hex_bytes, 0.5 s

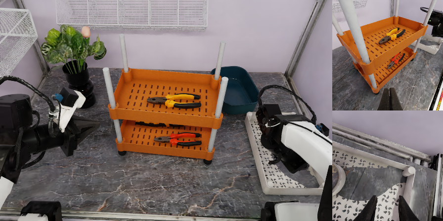R 408 664 429, 70 71 11, 26 -12 -96, 30. L -180 502 431, 73 34 60, 63 0 -77, 0. Camera 768, 0 72 69, 100 -1 0

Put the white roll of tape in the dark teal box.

96751992FBA359E39AA8F800800800800800800FFF
